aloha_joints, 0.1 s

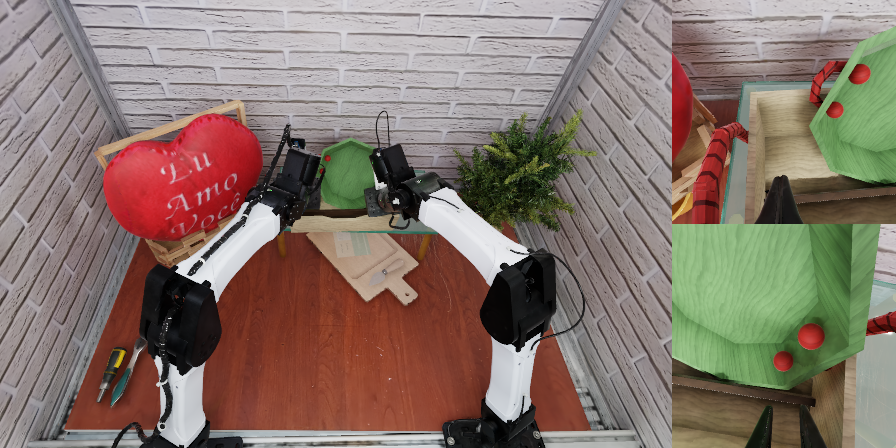R joints 26 112 107 -45 14 11, 490 -116 209, 65 4 -76, 14 -99 7, 19. L joints -30 112 105 -30 -20 -15, 511 77 240, 80 -7 -59, -9 -100 1, 0. Camera -129 61 883, 63 -7 -77, -7 -100 4
[-0.521, 1.963, 1.829, -0.526, -0.345, -0.266, 0.00, 0.454, 1.957, 1.864, -0.781, 0.252, 0.187, 0.20]

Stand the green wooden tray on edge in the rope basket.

[-0.521, 1.963, 1.829, -0.526, -0.345, -0.266, 0.00, 0.434, 1.937, 1.896, -0.662, 0.265, 0.205, 0.19]
